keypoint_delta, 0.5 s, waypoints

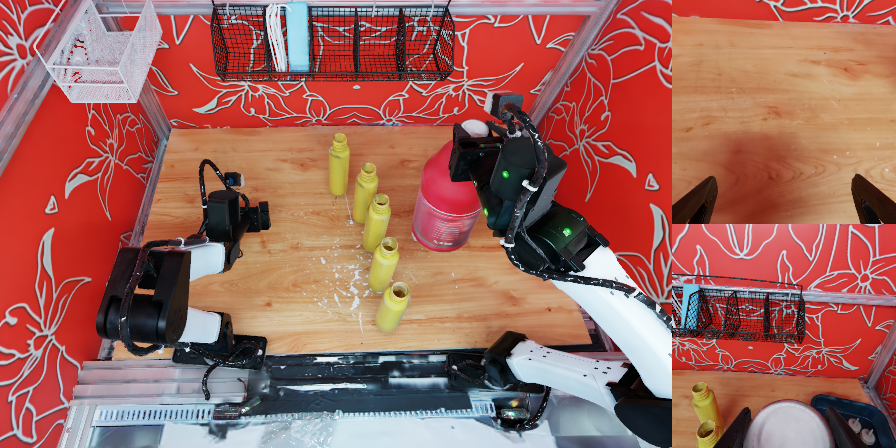R 235 446 454, -4 12 99, 100 -4 4, 47. L -216 796 531, 6 54 84, 100 -7 -2, 95. Camera 871, 1 86 51, 100 -1 0

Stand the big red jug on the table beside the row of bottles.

R459575508650484494560490469
